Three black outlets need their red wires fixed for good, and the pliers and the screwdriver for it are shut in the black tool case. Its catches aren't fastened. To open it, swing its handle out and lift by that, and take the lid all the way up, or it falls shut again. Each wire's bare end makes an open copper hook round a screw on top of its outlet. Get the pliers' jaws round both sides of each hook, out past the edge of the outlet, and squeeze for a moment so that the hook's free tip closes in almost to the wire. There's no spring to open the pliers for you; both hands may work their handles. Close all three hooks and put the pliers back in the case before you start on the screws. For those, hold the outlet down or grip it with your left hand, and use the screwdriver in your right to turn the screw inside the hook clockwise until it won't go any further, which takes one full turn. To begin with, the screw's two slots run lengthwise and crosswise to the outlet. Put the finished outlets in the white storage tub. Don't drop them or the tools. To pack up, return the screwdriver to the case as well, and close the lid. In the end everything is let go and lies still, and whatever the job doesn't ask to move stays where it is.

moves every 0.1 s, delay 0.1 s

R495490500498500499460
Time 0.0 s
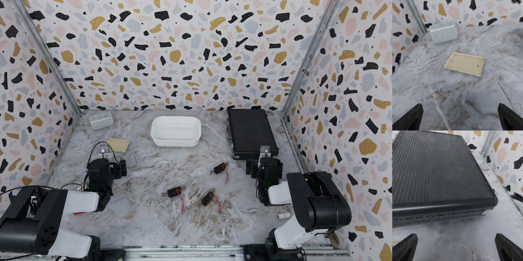C548 R581697383525546585597483481093 L414692377478541589598511519094

R490480499495500498460
R483470504493501497460
R480468508491502496466
R477483511485504495476
R477496511480505493492
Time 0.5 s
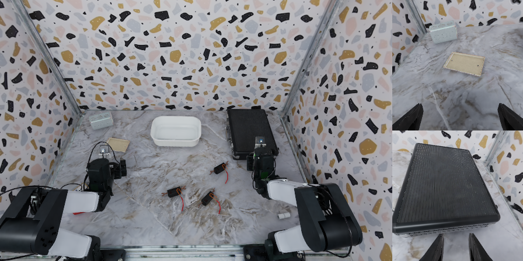C548 R572685388523548584597479485022 L414692377478541589598511519094

R477505514478505492500
R478511515478506492500
R484513511481506493500
R483512512482506493500
R482510515483505492500
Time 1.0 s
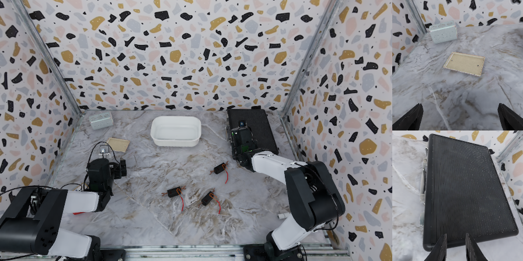C548 R560685398528563572595470489022 L414692377478541589598511519094

R483507515485505493500
R481507515485504493500
R481508514484504492500
R487507510487504493500
R486508509487504492500
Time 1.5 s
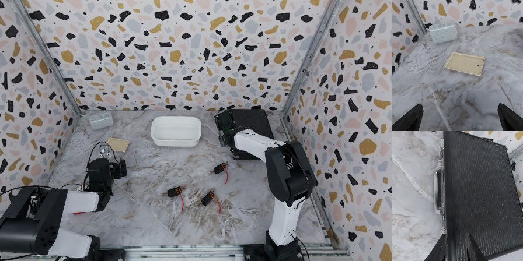C548 R548686410533572562593463494022 L414692377478541589598511519094

R486508509485504492500
R482505515485504492500
R482506513485503492500
R488509505485503491500
R492511502485503491500
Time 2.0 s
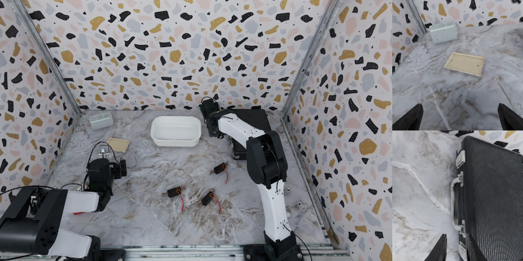C548 R538687421536577552591459497022 L414692377478541589598511519094

R497515499486503491500
R501517498487502491500
R506515492489502492500
R509515491492502493500
R510513491494502494500
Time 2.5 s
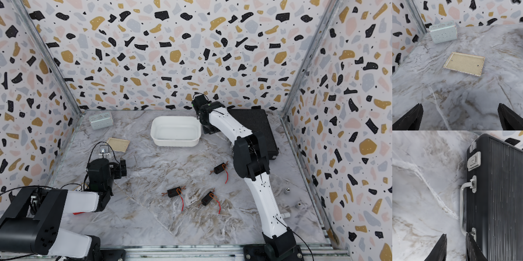C548 R535691424541581543589454502022 L414692377478541589598511519094

R509512494497502496500
R510515495497502496500
R510517496497502496500
R509513498498501496500
R508512500499501497500
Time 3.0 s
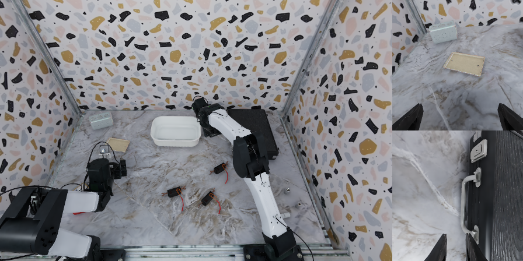C548 R536694423541581541589454502022 L414692377478541589598511519094

R509511499498501497500
R509508499498501497500
R508506499498501497500
R507506498498501496500
R507506498498501496500
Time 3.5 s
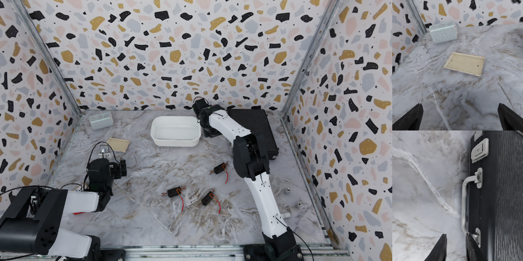C548 R536696423541581541589454502022 L414692377478541589598511519094

R507506498498501497500
R506505498498501497500
R505502498
R503501498
hold
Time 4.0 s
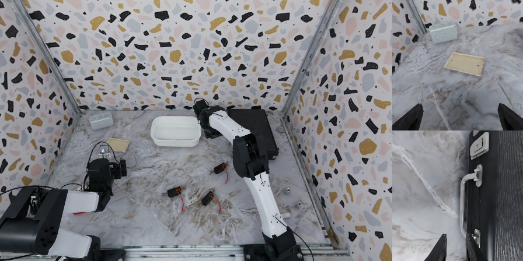C548 R538698423544581539587451502022 L414692377478541589598511519094

R499498500
R499498500
R498498501
R498498501
R498498501
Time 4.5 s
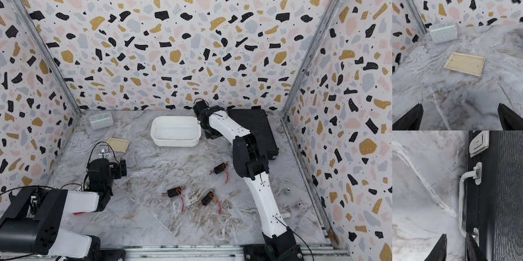C548 R538698422545580539587451502022 L414692377478541589598511519094

R498499501
R499499500
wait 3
R507506506
R514512512
R518517515
R521522516
R514519511
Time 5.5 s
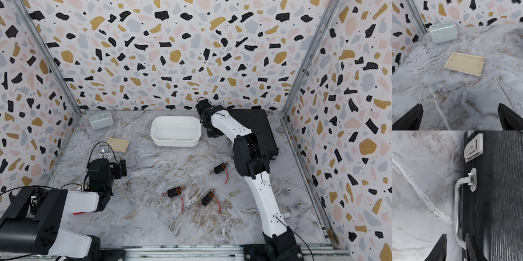C548 R543699426545580540587451500022 L414692377478541589598511519094

R508520508
R505520507
R503518505
R502519503
R503519503499500502500
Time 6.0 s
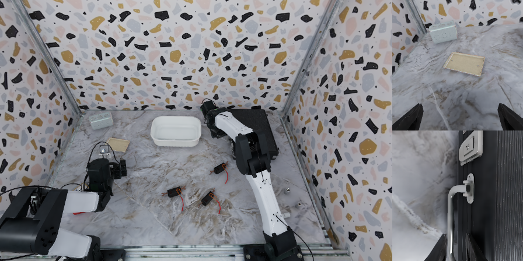C548 R546704429546579540586450501022 L414692377478541589598511519094

R503518502
R502516501
R502516500
R502517499
R502519499
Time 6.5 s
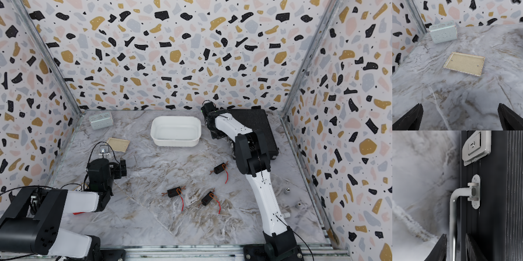C548 R547707430545579541587450500021 L414692377478541589598511519094

R503519498
R503516499
R502513499
R502510499
R502510498
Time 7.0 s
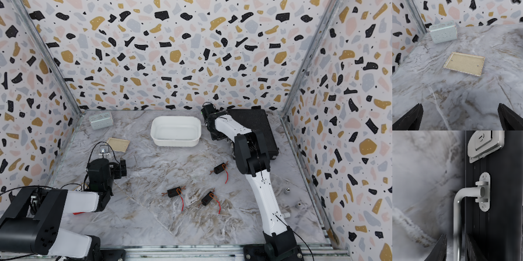C548 R547709430545580540587451500021 L414692377478541589598511519094

R503509499
R503509498
R502508498
R502507498
R502507498
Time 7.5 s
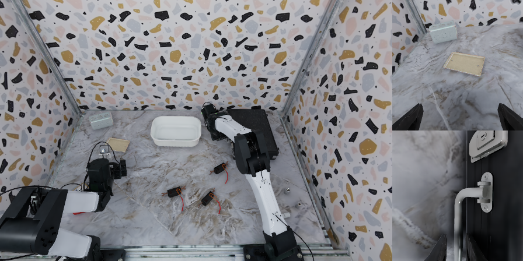C548 R547710430545580541587451500021 L414692377478541589598511519094

R502507498
R502507498
R502507498
R502507498
R502507498
R502507498
R502507498
R502507498498500500479
R502507498498500500479
R501506498498500501492
R500507498498500501492
R500507498498500501492
R500506498
R500506498
R500506498
R500506498
R500506498
R500505498
R500505498
R500505498
R500505498
R500505498
R500506498
R500505498
R500505498
R496503498498500506492
R492501498498499511492
R488500499498499517492
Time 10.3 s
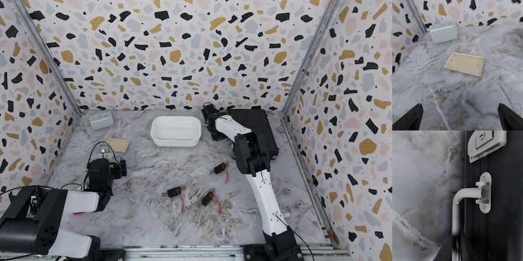C548 R547710430545580540587451500009 L414692377478541589598511519094

R485499499498498522492
R484498499498498524492
R483497498499498525492
R482496498499498525492
R482495498499497525492
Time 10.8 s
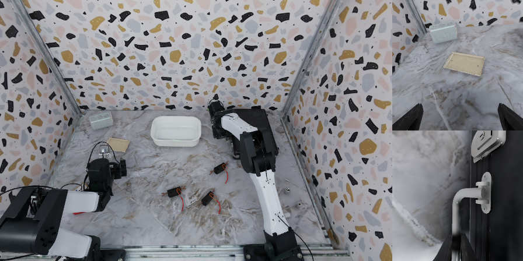C548 R546710431525588540596473500009 L414692377478541589598511519094

R483494498499497524492
R482493497499497524492
R483493497499498523492
R485492496499498522492
R487492495499498519492
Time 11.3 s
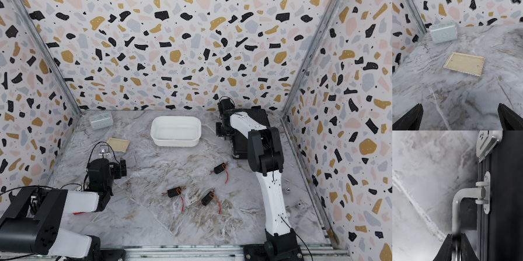C548 R544709431500592539600500500009 L414692377478541589598511519094

R490493495499498515492
R494494494499499510492
R497495493499499506492
R497496493499499504492
R498497493
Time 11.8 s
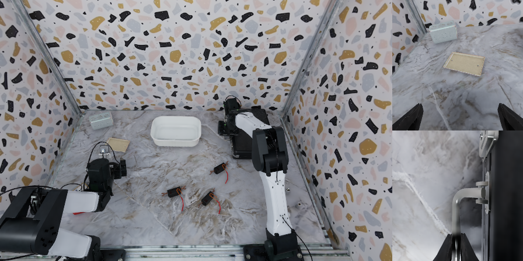C548 R543708431489591540599512499009 L414692377478541589598511519094

R498497493
R498497493
R498497493
R498497493
R498497493
R498497493
R498497493
R498497493
R498497493
R498497493
R498497493
R499497493498499501514
R498497493498499501512
R498497493499499500509
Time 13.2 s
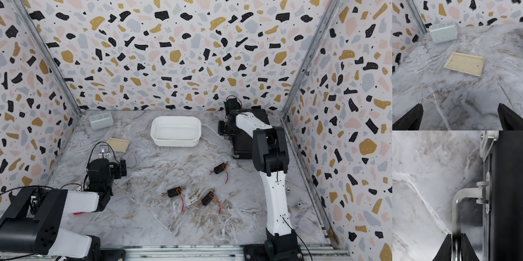C548 R542708431486591540599515500019 L414692377478541589598511519094

R503499494
R504499494
R504499494498500497500
R503491495500500498500
R503484496502500498500
R503477497503500498500
R503470498504500498500
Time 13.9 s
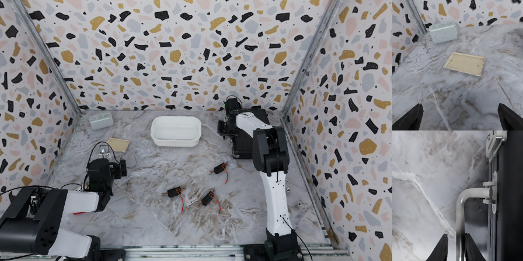C548 R542708431485590540599516500019 L414692377478541589598511519094

R505466499505501497500
R506462500506501496500
R508463499507501492500
R509463498507502488500
R510463497508502482500
R509464497509502478500
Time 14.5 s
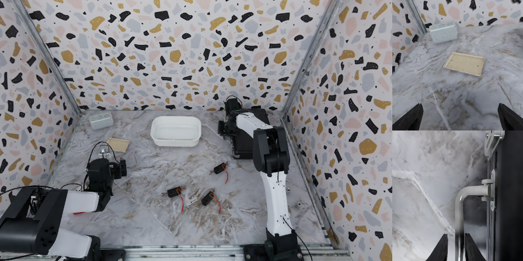C548 R543708430489591540599512500019 L414692377478541589598511519094

R508463495510501475500
R507462495510501473500
R504460496511501473500
R501459497511500474500
R499459496511500475500
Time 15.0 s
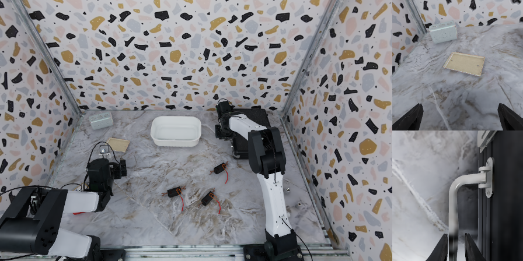C548 R544708427514590542599485501019 L414692377478541589598511519094

R499459497511500475500
R499459498512500475500
R499460498512500475500
R497463497511500475500
R496466497510500476500
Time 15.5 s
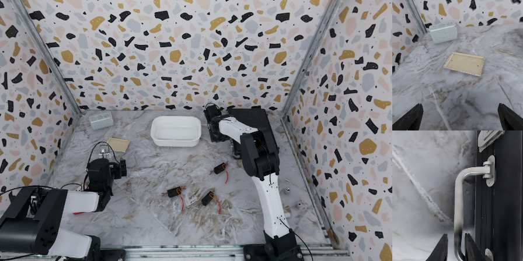C548 R542705424535582546592460502019 L414692377478541589598511519094

R498469499509500482500
R497473500508500485500
R497475501508500486500
R496476502508500488500
R491477501507499490500
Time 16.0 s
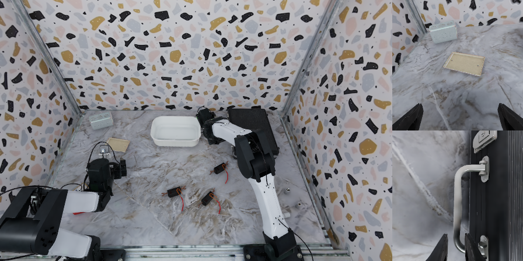C548 R541705422546575548584446502019 L414692377478541589598511519094

R489477502507498493500
R490475503507499494500
R492474504507499495500
R493474505507499496500
R493473505508499496500
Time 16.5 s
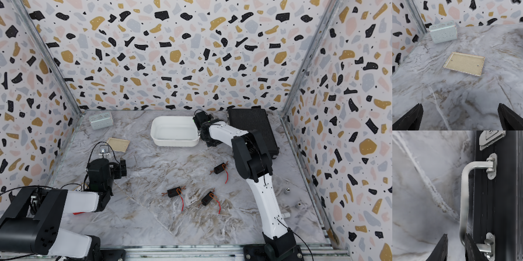C548 R540706421548574548583444504019 L414692377478541589598511519094

R493472505508499496500
R493472505508500496500
R494474505507500497500
R496476506507500499500
R500481504505501500500
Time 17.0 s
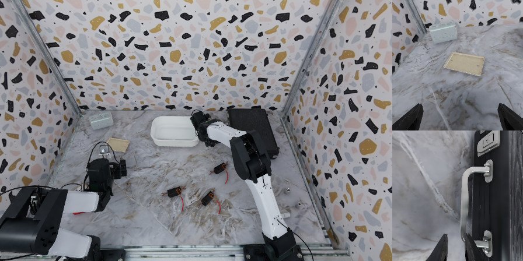C548 R538703422550570551580441503019 L414692377478541589598511519094

R502485503503501500500
R501486503503500501500
R500488502
R500492501
hold
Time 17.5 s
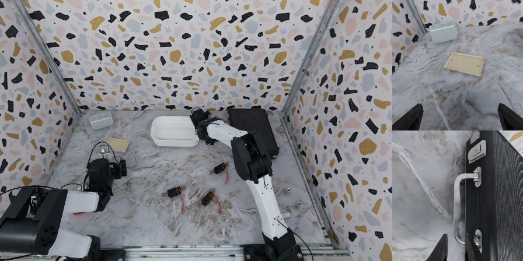C548 R538698422550568554580441500019 L414692377478541589598511519094

R500505500
R500507499
R500507499
R500506499
R500507499
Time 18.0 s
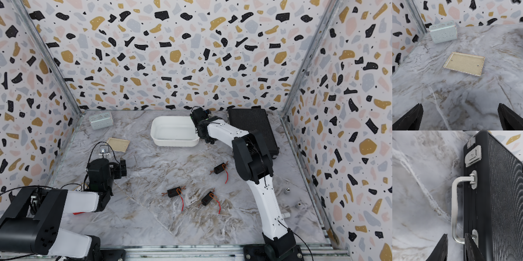C548 R538697423550568554581441500019 L414692377478541589598511519094

R500506498
R500506498
R500506499
R500504499
R500504500
R504510505499500500511
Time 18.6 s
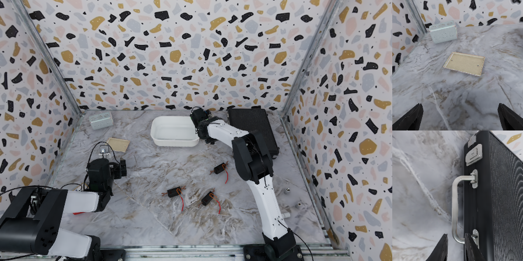C548 R538698422550568554581441500019 L414692377478541589598511519094

R508515510499500500511
R510519514499500500506
R511523514
R507518511
R503513511
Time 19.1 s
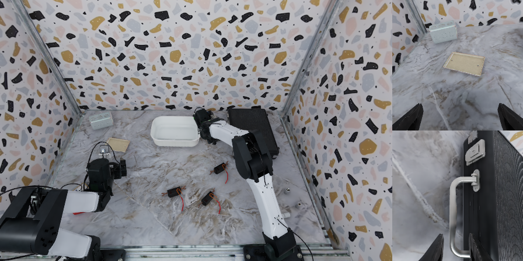C548 R542703425551568553580440501029 L414692377478541589598511519094

R501509511
R502510511
R502510510
R502509510
R502508510
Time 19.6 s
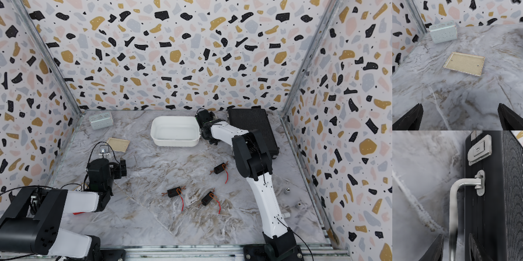C548 R543705427551568553580440501029 L414692377478541589598511519094

R501509511
R501509510
R500507508
R499505506
R499503506
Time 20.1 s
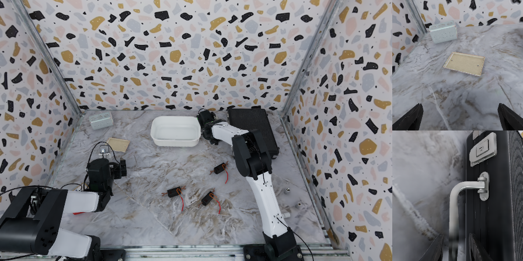C548 R544707429551568553580440501029 L414692377478541589598511519094

R499503506
R499503505
R499503504
R499503502
R499502501
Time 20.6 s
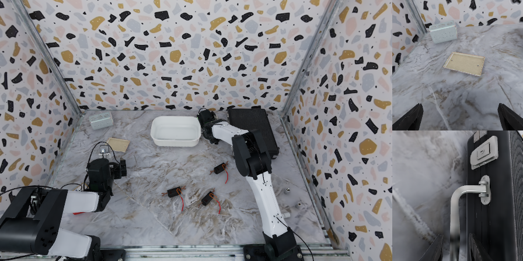C548 R544708430550568553580441501029 L414692377478541589598511519094

hold
hold
hold
R500500500500501500495
R500500500500501500495
R501500500500500500495
